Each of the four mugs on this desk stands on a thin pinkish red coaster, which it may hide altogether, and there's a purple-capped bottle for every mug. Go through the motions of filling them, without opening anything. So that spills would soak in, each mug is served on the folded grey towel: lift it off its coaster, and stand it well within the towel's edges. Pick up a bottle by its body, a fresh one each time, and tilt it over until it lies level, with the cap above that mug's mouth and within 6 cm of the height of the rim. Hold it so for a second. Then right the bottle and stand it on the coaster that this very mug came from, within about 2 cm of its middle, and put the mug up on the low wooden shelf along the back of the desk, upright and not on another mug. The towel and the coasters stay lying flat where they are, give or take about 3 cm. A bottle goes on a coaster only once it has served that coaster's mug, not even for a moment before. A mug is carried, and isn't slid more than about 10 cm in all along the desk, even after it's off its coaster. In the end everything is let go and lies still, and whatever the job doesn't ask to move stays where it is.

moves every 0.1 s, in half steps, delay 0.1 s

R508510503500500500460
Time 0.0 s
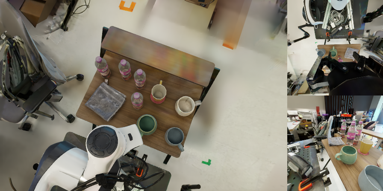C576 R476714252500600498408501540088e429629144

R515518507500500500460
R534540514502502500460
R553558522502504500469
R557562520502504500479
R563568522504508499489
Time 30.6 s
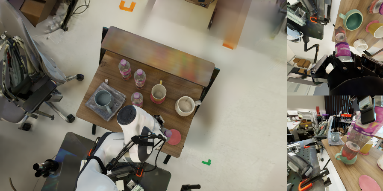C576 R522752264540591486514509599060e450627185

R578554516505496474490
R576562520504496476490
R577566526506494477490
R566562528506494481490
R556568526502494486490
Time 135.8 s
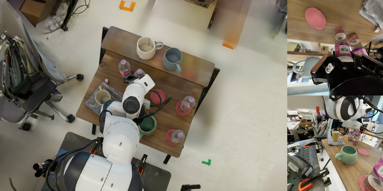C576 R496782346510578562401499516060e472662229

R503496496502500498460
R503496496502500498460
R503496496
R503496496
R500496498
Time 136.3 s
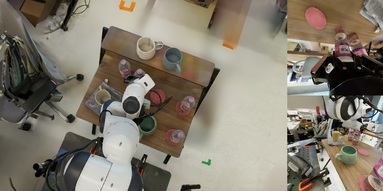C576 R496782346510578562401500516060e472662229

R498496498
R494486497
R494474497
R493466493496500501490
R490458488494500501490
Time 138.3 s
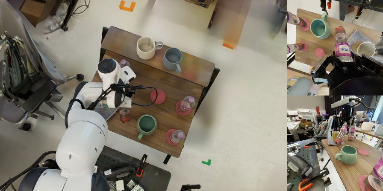C576 R475776314510599490401511510060e453646222

R467492447442500483490
R467494456442500483490
R468494462442500482490
R469492468442500482490
R468490472441500479490
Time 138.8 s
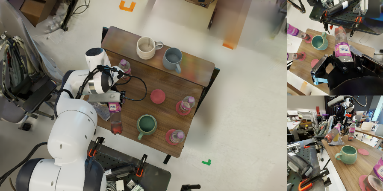C576 R465775302514589457401516502060e448652229

R467492478445500480490
R468492486449500479490
R483494495463502481490
R488496500473502483490
R494494501480504484490
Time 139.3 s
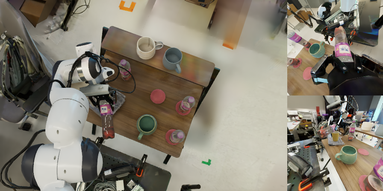C576 R454776296520569431402520492059e442668241

R496490499485504483490
R496488497487504483490
R496486497489504484490
R501486496490504486490
R501486496492504486490
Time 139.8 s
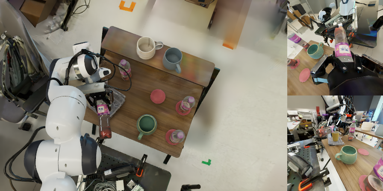C576 R451777296521564427403521490059e439674244

R501488494492504486490
R499488494494504487490
R501488494494504487490
R505486495494506487490
R509484496494506487490
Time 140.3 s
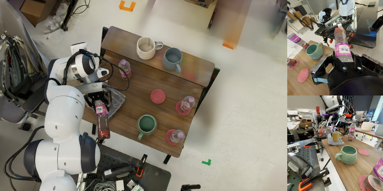C576 R448778296523563426403521488059e438676245

R511482496496506487490
R511482496496506489490
R511482496496506489490
R511486498496504489490
R508492499497502493490
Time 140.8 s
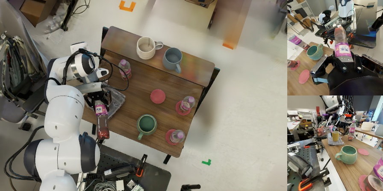C576 R449777295523561424403524490059e438677245

R506498501
hold
hold
hold
hold
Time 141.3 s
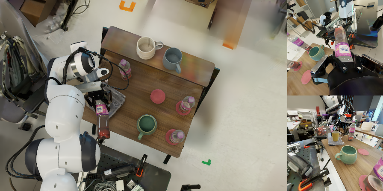C576 R449776295524560424404526490059e438678245

hold
hold
hold
hold
hold
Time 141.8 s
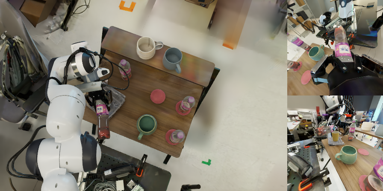C576 R450776295524560423404526490059e439678245

hold
R507494507502500500490
R514490515504500499490
R529482532516500499490
R541476544526502501490
R548472549540504501490
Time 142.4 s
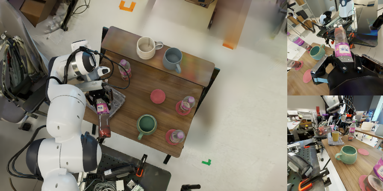C576 R451775298524562425404527491059e439677245

R552466548551504501490
R554464536555504500490
R555462524557504500490
R554466514557504500490
R558470506557506500490
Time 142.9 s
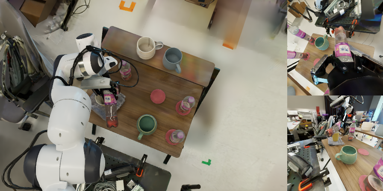C576 R461771311521582447403526502059e444665238

R565474501557506500490
R571476501557506498490
R577478502557508498490
R581480502559508498490
R587484503557508500490
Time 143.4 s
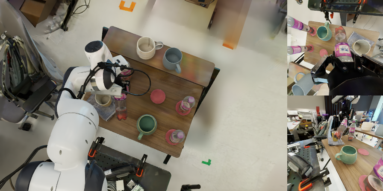C576 R473767318519596478404523515059e449649226

R591486502555508500490
R566488494541506499490
R566492496541506499490
R569492502541506497490
R560492503537504498490
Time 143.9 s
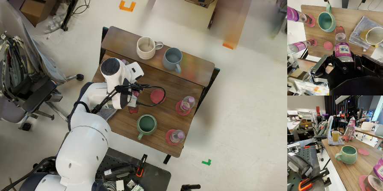C576 R488766322519598505405517525059e454643218

R573496501539506499490
R581498504541506497490
R571498503537506497490
R577504502539506497490
R582512507543506498490
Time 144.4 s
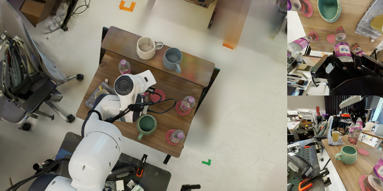C576 R502767325521594527406511533059e458643217

R568512506535504498490
R570520505537504497490
R566520508537504497490
R548512507531502497490
R544518504527502497490
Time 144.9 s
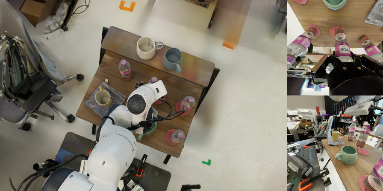C576 R513770327523587544408505539059e464646218

R542516503523502496490
R540514505523502496490
R530510501517500495490
R524510502513500496490
R520510504509500496490
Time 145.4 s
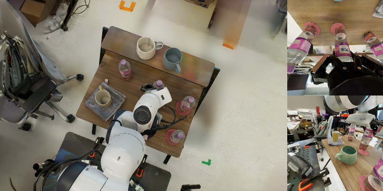C576 R519775328524581554409500541059e471652221

R517508505509498496490
R519508507509498494490
R521508506509498494490
R522510504507500493490
R520510504505500495490
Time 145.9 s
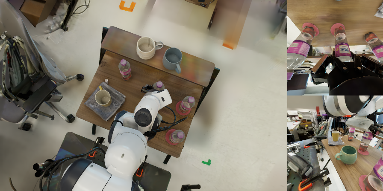C576 R520778328524580555409498541059e473655222

R520504504505500495490
R520496504505498493490
R520492504505498493490
R520490504505498493490
R518490501505500493490
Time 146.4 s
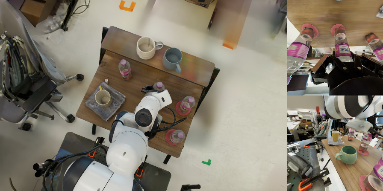C576 R520780328523580555409498541059e473656223

R518490501505500493490
R516494501505500495490
R511496498
R504498499
R502500498
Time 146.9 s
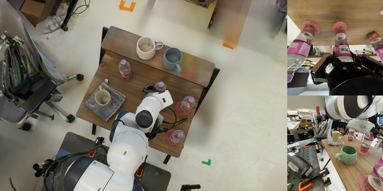C576 R522779328525578557409499541059e474657224

hold
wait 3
R498506500
R498512500
R498512500500500500529
R498510500500500500529
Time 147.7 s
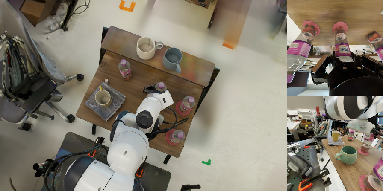C576 R522780328526578558409500541059e474657224

R498504502500500500529
R498502502498500500521
R496490491498500500512
R491478482
R481458460
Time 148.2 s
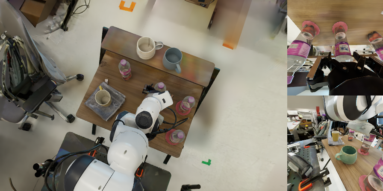C576 R522780328526577558409500541088e474657224

R473440436
R463434422
R457436413
R434448415493500505500
R415462420493498507500
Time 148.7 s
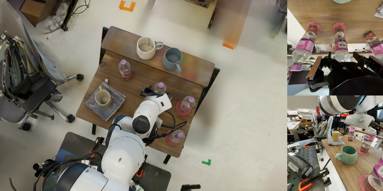C576 R520772323526577559409500541088e470650219

R424476436493500507500
R412490446492500509500
R407498453492500509500
R398502455490500508500
R416502460493500507500
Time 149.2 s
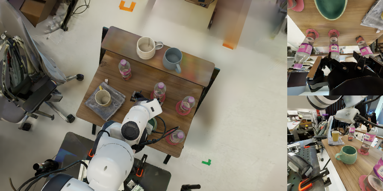C576 R506769316523579557408498540088e463643214

R413502462493502507460
R413504462492502509460
R405506463490502508460
R421504467493500507469
R419506467490500508479
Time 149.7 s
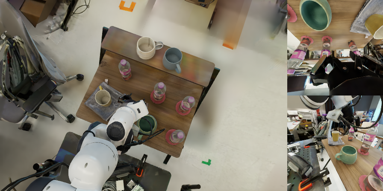C576 R491771314520581554408496540060e455641215

R417508467490500508489
R409512465490502510500
R422508468490502508500
R416510469488500510500
R416510471488502512500
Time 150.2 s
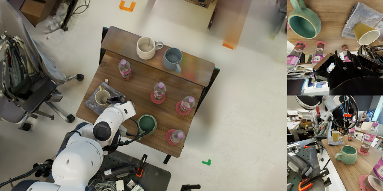C576 R477774312517583553408494540044e449640215

R418510471487502514500
R428506471488502512500
R436506472490504510500
R444504472490504510500
R450502473492504509500
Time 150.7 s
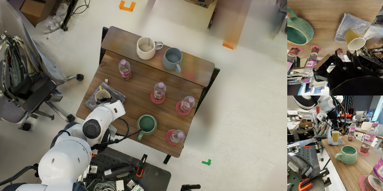C576 R464777311513586549408492539044e443639215

R458502472492504509500
R466500474492504509500
R470500474493504507500
R478498476493504507500
R478498476493504507500
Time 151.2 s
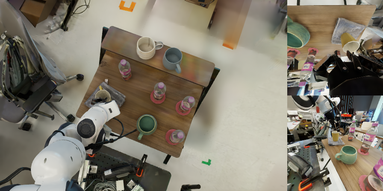C576 R458778311512587548408491539044e440639215

R476498475495504507500
R474498475495504507500
R478498476495504505500
R482496476495504505500
R486496477495504505500
